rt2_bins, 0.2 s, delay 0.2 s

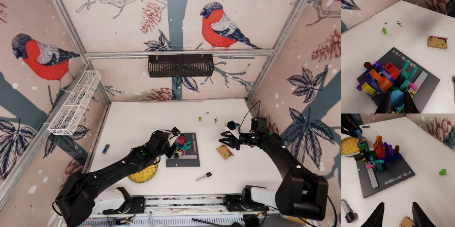R 284 -212 182, 38 77 -52, 89 -45 -1, 35. L 263 40 174, 56 -61 -56, -75 -66 -3, 19. Camera -119 63 883, 64 0 -77, -2 -100 -1

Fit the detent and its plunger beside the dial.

0 128 128 128 128 128 128 153 128 128 124 128 128 128 210
